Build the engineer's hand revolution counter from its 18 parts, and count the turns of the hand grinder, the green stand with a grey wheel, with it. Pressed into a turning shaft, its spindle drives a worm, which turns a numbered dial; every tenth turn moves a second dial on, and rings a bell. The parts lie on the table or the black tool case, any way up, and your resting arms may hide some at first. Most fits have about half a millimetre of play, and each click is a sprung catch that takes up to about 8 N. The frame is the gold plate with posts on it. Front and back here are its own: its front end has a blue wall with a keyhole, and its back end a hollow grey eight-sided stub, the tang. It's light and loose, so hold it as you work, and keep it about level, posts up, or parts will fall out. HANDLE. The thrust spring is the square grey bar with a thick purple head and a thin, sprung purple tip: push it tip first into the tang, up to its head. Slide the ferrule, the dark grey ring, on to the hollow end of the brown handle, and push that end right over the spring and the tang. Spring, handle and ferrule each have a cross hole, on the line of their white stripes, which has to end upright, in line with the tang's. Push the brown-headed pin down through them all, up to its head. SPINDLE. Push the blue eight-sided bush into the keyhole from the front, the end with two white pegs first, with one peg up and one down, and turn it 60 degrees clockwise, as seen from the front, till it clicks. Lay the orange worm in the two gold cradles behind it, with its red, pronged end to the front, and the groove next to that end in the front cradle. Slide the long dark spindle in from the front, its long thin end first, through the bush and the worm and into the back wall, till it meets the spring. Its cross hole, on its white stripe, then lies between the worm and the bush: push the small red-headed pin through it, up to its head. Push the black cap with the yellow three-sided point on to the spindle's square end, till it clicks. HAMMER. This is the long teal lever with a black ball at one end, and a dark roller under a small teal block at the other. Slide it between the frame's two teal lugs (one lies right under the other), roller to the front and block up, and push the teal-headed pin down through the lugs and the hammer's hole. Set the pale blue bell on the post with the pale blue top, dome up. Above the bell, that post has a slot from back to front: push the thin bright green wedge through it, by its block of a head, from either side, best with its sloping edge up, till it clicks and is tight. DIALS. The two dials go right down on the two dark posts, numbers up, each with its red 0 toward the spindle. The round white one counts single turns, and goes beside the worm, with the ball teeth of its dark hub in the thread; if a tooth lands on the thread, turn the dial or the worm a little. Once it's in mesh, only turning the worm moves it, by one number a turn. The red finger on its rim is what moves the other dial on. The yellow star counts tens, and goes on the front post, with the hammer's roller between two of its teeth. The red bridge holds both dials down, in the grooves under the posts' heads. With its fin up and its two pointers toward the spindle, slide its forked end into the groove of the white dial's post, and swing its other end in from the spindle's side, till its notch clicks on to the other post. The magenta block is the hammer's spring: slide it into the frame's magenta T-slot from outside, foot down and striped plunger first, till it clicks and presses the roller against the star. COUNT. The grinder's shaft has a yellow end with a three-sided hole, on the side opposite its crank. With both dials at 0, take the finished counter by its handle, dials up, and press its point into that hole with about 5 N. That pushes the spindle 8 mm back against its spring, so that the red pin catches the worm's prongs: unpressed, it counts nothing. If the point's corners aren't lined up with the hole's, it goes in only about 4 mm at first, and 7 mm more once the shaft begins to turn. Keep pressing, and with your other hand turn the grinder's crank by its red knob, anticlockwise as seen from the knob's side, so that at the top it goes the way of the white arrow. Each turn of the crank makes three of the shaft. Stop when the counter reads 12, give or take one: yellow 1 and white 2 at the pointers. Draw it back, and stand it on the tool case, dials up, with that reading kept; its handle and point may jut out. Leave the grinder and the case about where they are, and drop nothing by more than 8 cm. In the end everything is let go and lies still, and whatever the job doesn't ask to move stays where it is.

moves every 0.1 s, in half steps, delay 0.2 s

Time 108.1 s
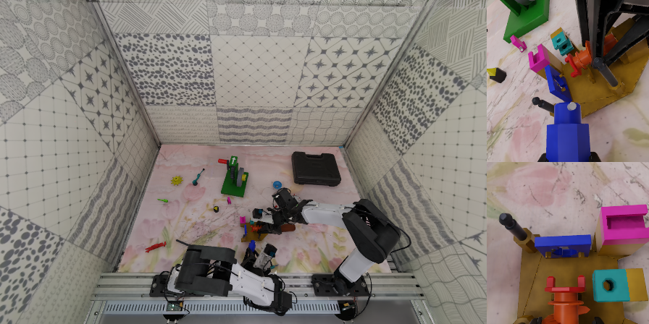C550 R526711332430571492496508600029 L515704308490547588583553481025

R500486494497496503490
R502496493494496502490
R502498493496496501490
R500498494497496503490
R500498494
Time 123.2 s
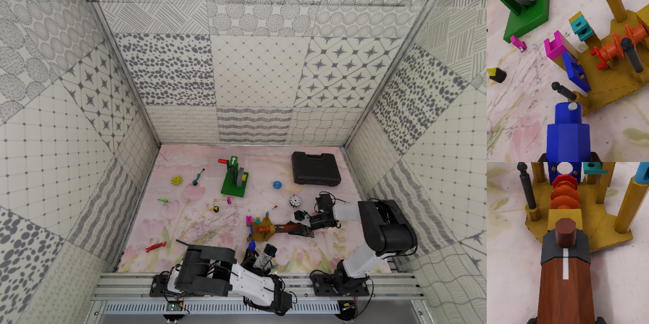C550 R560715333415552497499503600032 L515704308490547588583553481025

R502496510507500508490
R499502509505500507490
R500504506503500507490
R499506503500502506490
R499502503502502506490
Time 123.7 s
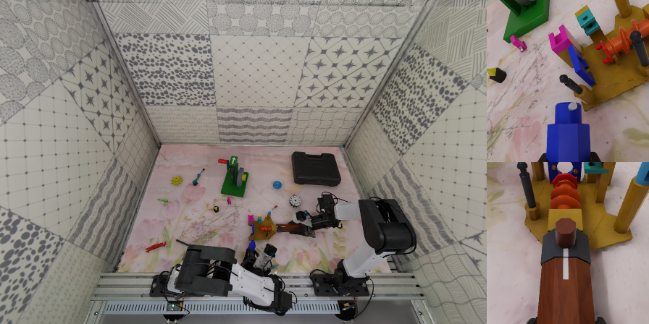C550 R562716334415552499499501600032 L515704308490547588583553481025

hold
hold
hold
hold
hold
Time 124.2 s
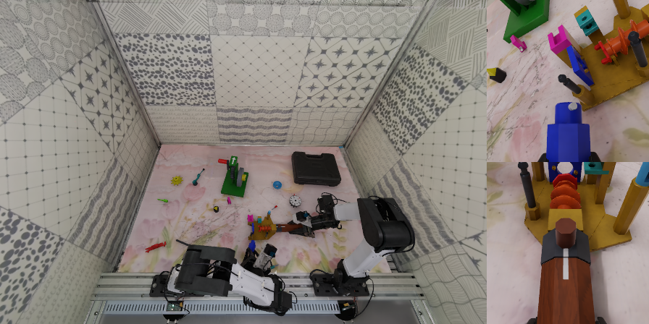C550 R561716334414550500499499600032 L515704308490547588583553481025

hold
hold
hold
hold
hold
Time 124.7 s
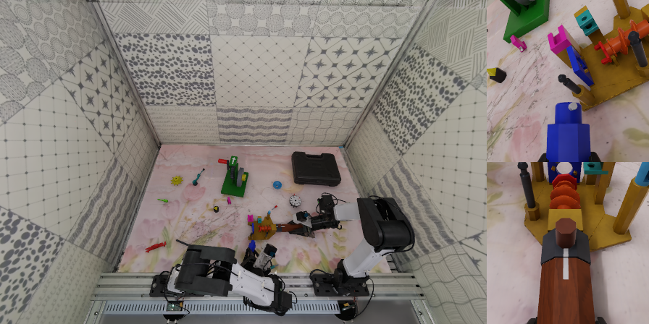C550 R561716334413550500500499600032 L515704308490547588583553481025

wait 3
L508468503490514497490
L515436507481528496490
L518438519468552484490
L522458530458572473490
L514496536455586478490
L531510527457598482490
L545510517462604478490
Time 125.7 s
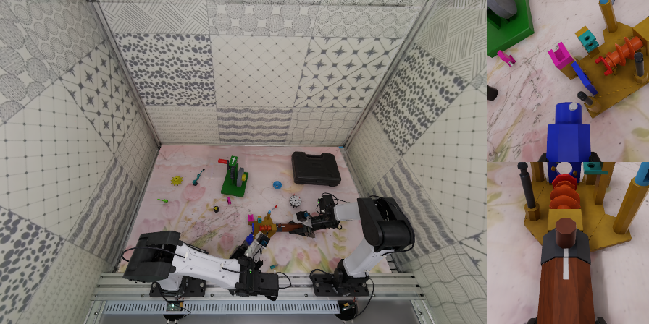C550 R562716334413550500500500600032 L510695313512561578581540457025

L545504513464604473490
L541498508464602469490
L540490504464602462490
L537488501466598462490
L532484501467594459490
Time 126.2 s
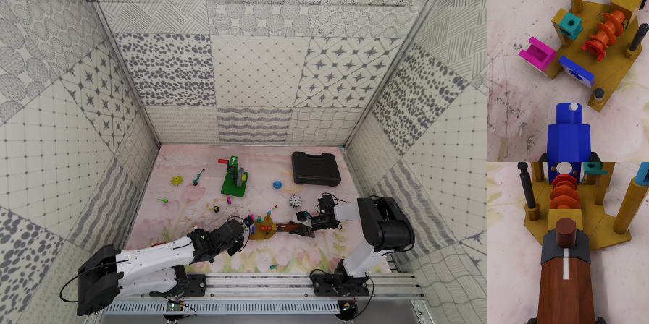C550 R562716334413550500500500600032 L504700323545578545558513419025

L534476506471588458490
L529472515477580455490
L526484518482568458490
L520498518483556461490
L520510514490540469490
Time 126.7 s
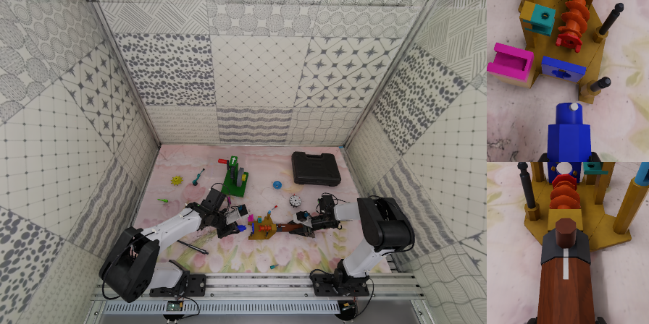C550 R562716334413550500500500600032 L502704330564577501522483404025

L522518513499524475490
L522516507502514478490
L523514510503508480490
L524516508502504482490
L528518506502502482490
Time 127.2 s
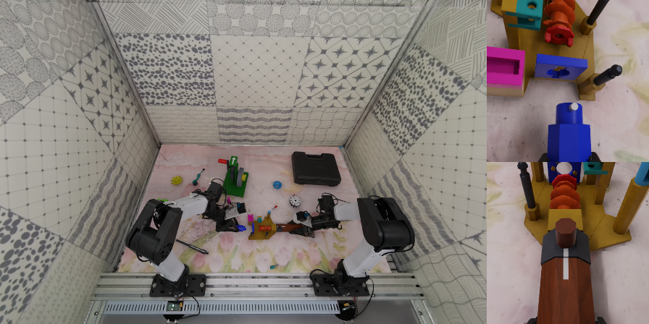C550 R562716334413550500500500600032 L503710332568572483503474403025

L532516505501502485490
L536514504499502485490
L533506502499502485490
L526500501499502485490
L520496503499500485490
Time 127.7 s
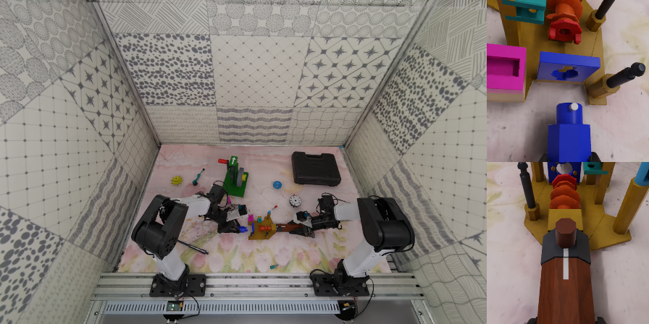C550 R562716334413550500500500600032 L505715332569571483502475403025

L518496502497502486490
L517496500497502486490
L517496500497502486490
L515494501498502488490
L513494499498500490490
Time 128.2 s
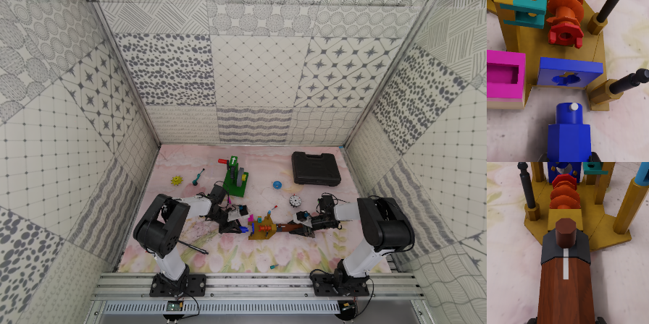C550 R562716334413550500500500600032 L506715332570570484502475403025

L508496499
L504498499
hold
hold
hold
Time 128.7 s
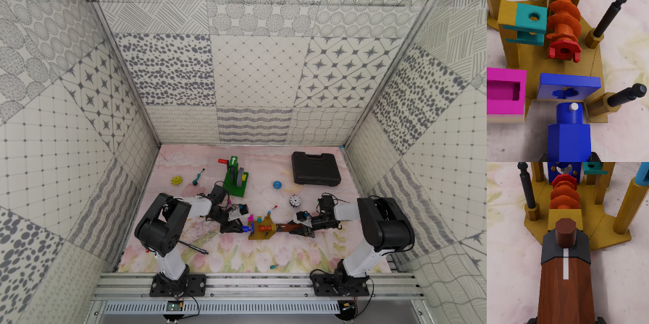C550 R562716334413550500500500600032 L508715333573566483500475403025

hold
L503502501
L505502502
L508502503
L511500507
L507498508
L505496509
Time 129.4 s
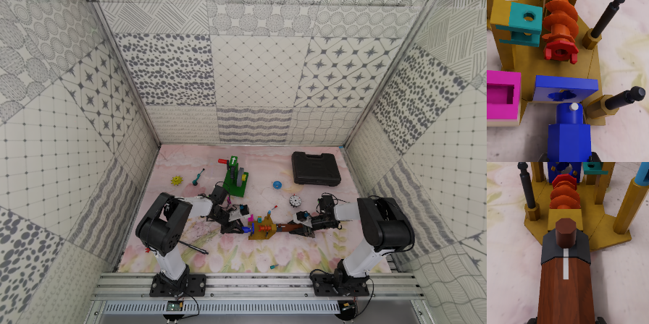C550 R562716334413550500500500600032 L508715332573566482500473404025

L502496512
L502496510
L502496510
L502496510
L502496510
L502496510
L501496508
L500498506
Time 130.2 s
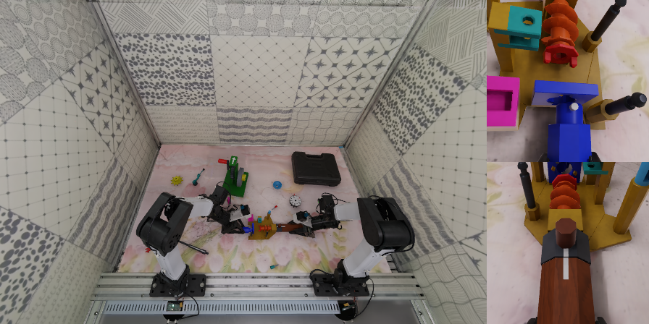C550 R562716334413550500500500600032 L509715332573566482500473404025

hold
hold
hold
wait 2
L499500503503498501490
hold
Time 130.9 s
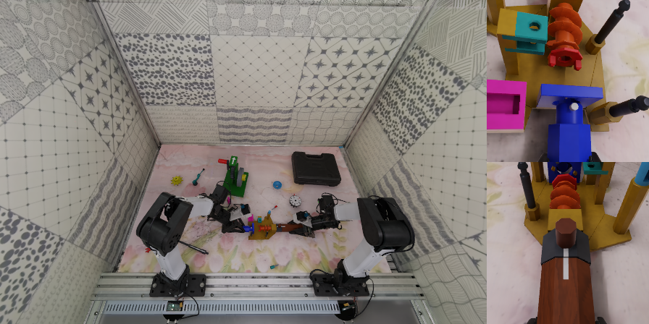C550 R562716334413550500500500600032 L509715333573566483500474403025

hold
hold
L501500497
hold
L502498495
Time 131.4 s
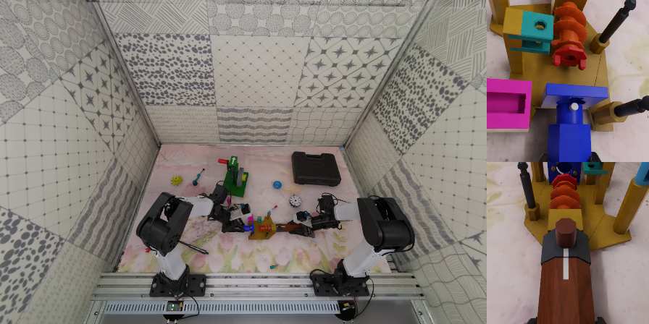C550 R562716334413550500500500600032 L509715334573566484501475403025

L502498495
L502502495
L502504495
L501504497
L502504499
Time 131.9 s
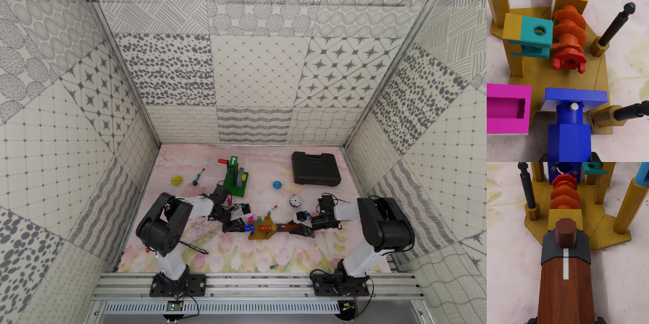C550 R562716334413550500500500600032 L510715334573566484501475403025

hold
L503502501
L503500501
L504498499
L504500499
L504500499
L504500499
L504502499
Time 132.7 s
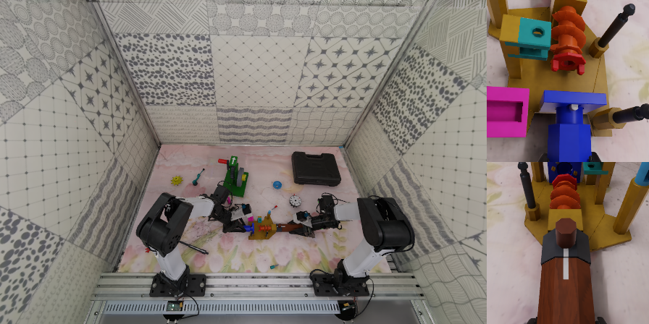C550 R562716334413550500500500600032 L510715333573567484502475403025

hold
hold
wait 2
L508502499
L513502499
L516502498
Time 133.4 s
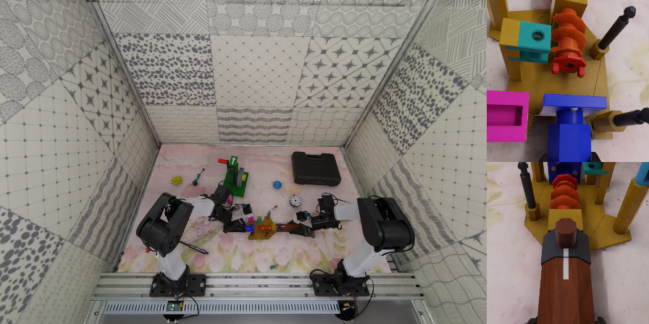C550 R562716334413550500500500600032 L511715333573567484502476403025

L513502499
R501504497498498501490 L513498501499500498490
R500506496497498499490 L514494503500502496490
R500506496 L512494504
R498504494 L516490502502504493490
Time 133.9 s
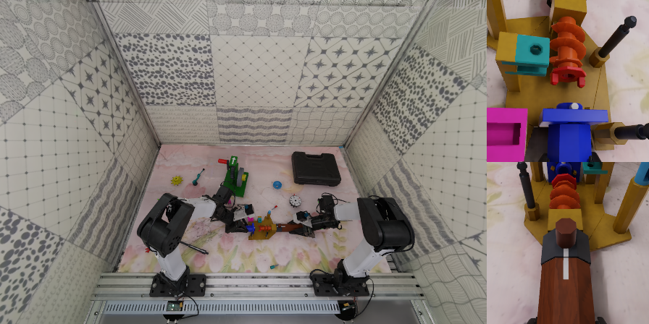C550 R562716334413550500500500600032 L513715333573567485502476403025

R498502494498498501490 L519486506505504490490
R498502494 L521484505505504490490
R498502494 L521486505505504490490
R496502495 L519486504505506490490
R498502494 L514490503503504492490
R499500496 L511494500502504495490
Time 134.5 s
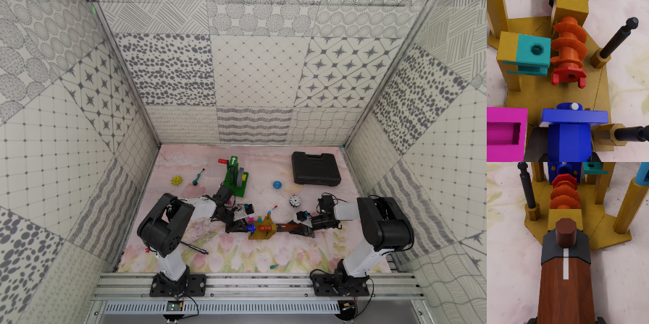C550 R562716334413550500500500600032 L513715333573567485503476403025

R500500500 L506498500501502497490
R500500500500500500490 L502502499500502500490
L500502500
hold
hold
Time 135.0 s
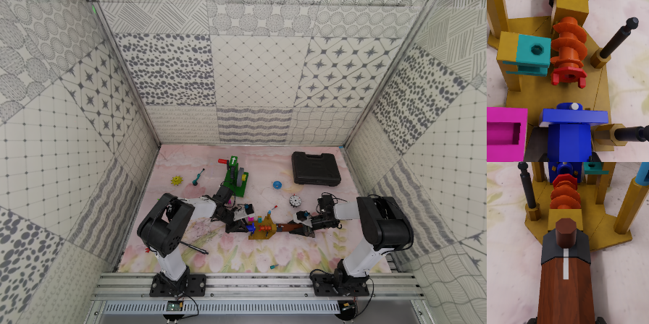C550 R562716334413550499500501600032 L513715333573567485503476403025

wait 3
L502502506513500499490
L504500511528498500490
L504500511536498499490
L504498511543498501490
L505496513543496501490
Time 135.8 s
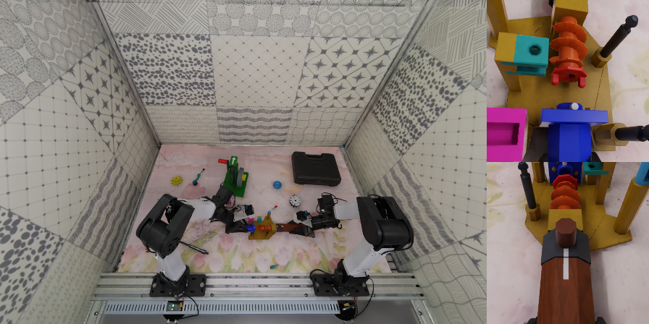C550 R562716334413549499500501600032 L513715333573567489502481402025

L503496514543496501490
L503496514543496501490
L505496513542496499490
L503494514542496499490
L503494514543498501490
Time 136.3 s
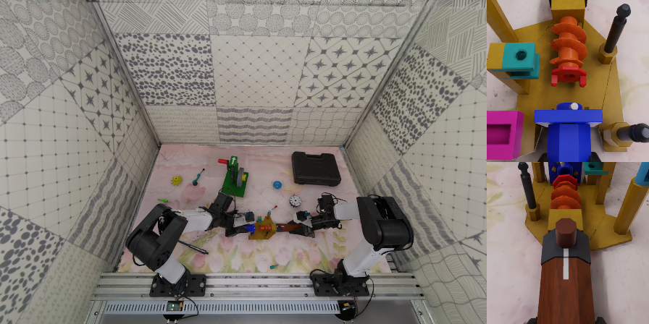C550 R562716334413549499500501600032 L513715334573569505502505400025

L503492514545498500490
L503492514545498500490
L503490514547496499490
L503488514547496499490
L503488514547496499490
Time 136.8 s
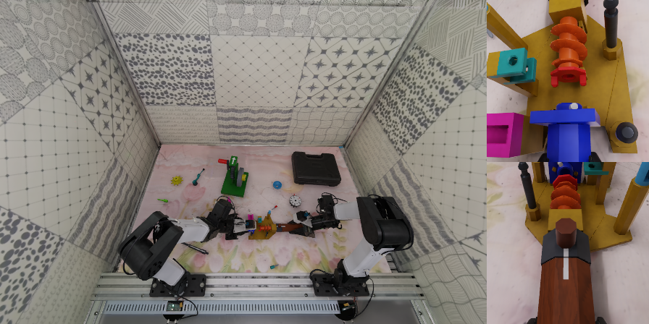C550 R562716334413549499500500600032 L513714334572566521502528404025

L503486514546498497490
L503484514546498497490
L505482513546498497490
L505482513546496497490
L506480515547496495490
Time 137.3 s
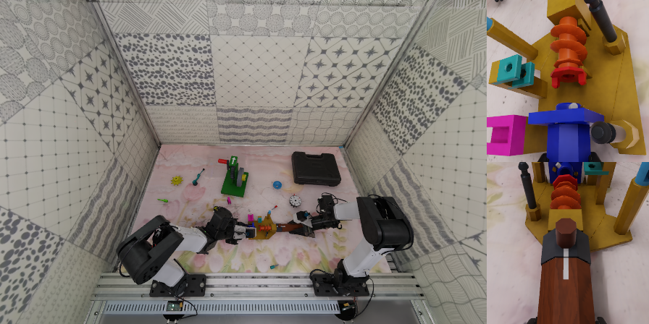C550 R562716334413549500500500600032 L513714334572559536502551414025

L505478513547496495490
L505476513547498493490
L504480509539498496490
L503486507529498498490
L501490504523498498490
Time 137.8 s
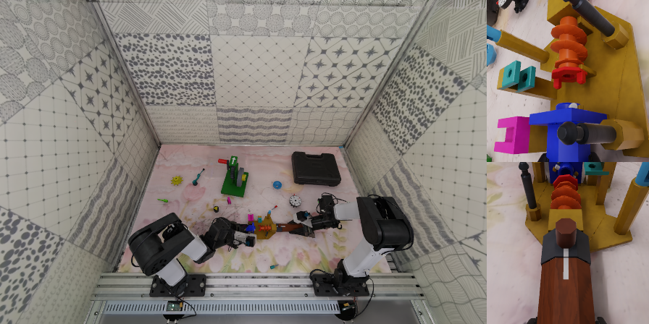C550 R562716334413549500500500600032 L513714334571549550501570429025

L500496500519500499490
L499498498516500502490
L499498498514502503490
L500500500510502505490
L500500500497502503490
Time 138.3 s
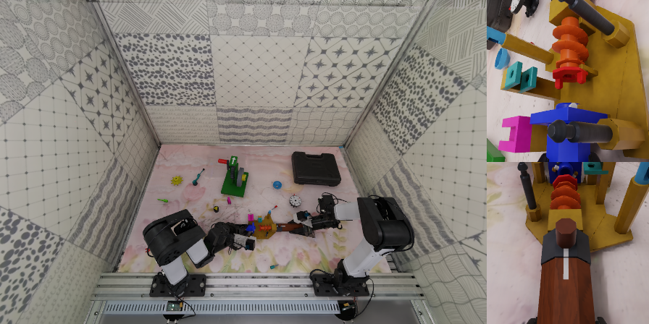C550 R562716334413549500500499600032 L513714334572544555503576435025

L500500500484502504490
L500500500486502503490
L501502497488504502490
L501502497494502500490
hold
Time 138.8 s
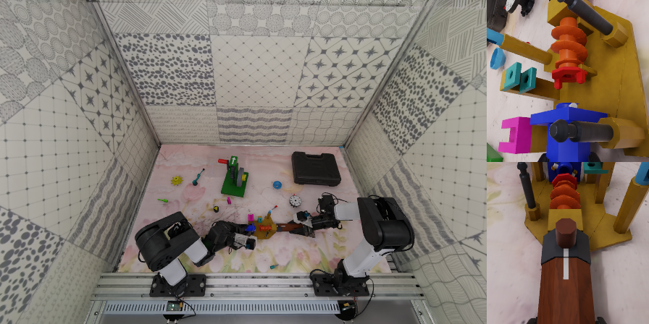C550 R562716334413550500500499600032 L513714334571547552501574433025

hold
hold
L499500498497500497515
L501500497497502497515
L501500497497502499513
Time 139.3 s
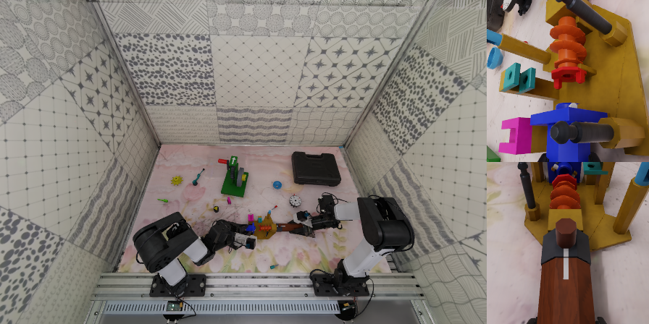C550 R562716334413550500500499600032 L513714334571548552500573432025

L499496503
L498494507
L499492509503496497500
L499494509503496497500
L498492507
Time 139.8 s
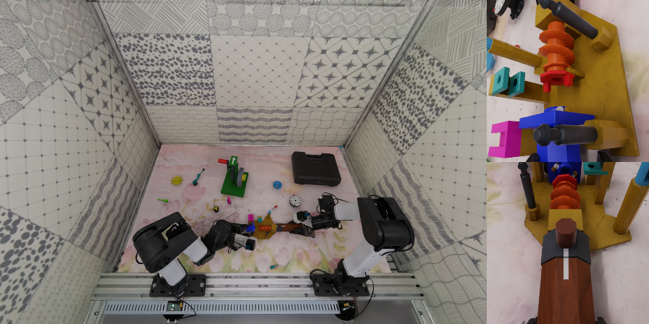C550 R562716334413550500500500600032 L513715332572549549498571430038

L477498490500496504500
L453506471495496515500
L430508456486496525500
L419516450479494536500
L405530442466492556500
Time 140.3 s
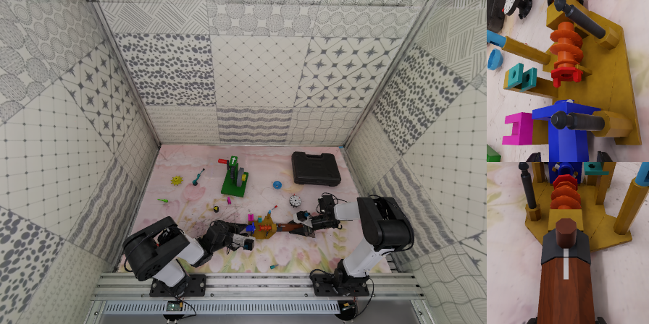C550 R562716334413549500500500600032 L511711331572548550501572431038

L391548432452492576500
L373550424442492595500
L356546414436494608500
L350538409438496611500
L350528409443500609500
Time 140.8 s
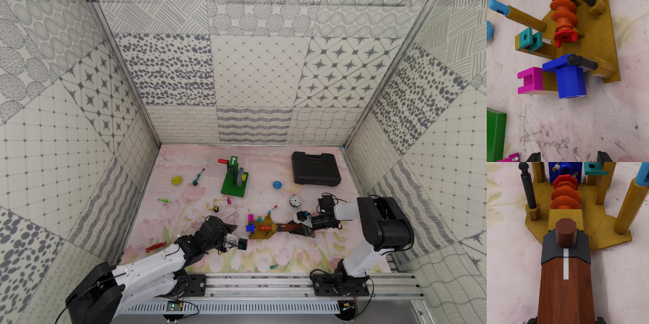C550 R562716334413549500500500600032 L499704326556568547491562422038

L368522418453504595500
L385514428460506581500
L403506441468506568500
L420496453476506556500
L432494462480508548500
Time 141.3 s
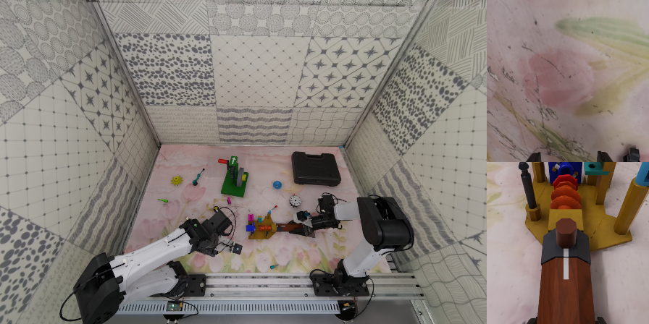C550 R562716334413549500500500600032 L481706316511596524469526409038

L437494464483506545500
L445492467483506541500
L451492472485506538500
L459492477488506530500
L467492480491504523500
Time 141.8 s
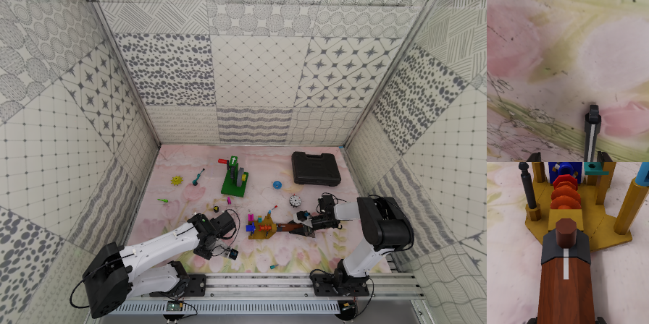C550 R562716334413549500500500600032 L473706312490598515463510408038

L473492485493504515500
L478492487494504513500
L481492488494504513500
L481494488496504512500
L483494489495504510500
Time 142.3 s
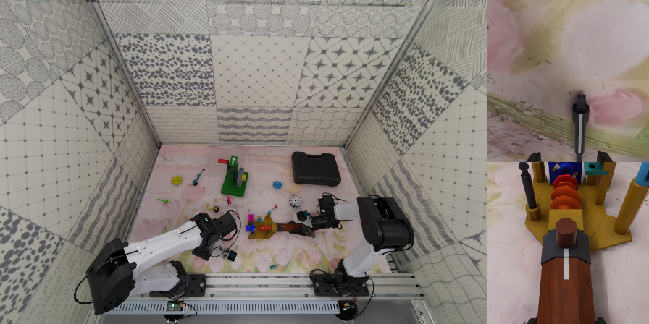C550 R562716334413549500500500600032 L471706310484598512462505408038

L486498490497502508500
L491498493498502505500
L497500497
hold
hold
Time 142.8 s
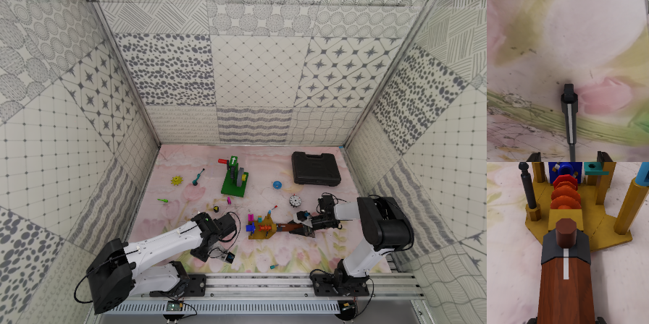C550 R562716334413549500500500600032 L469705309479597511460502408038

hold
L503522501499496498495
L503544503499492498495
L501544504499492498500
L498548501499494498500
L498544505500494496500
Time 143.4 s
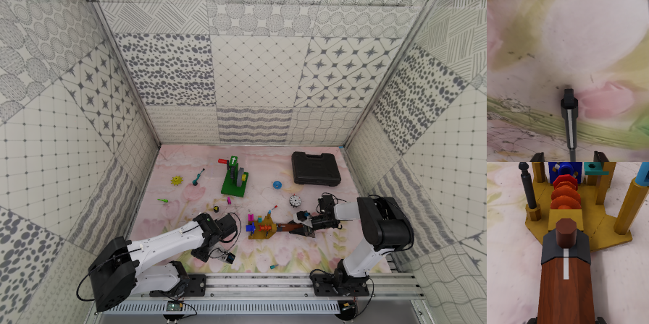C550 R562716334413549500500500600032 L469708309478597510460501408034

L495544504
L495540504
L498534505
L499532503
L498528501
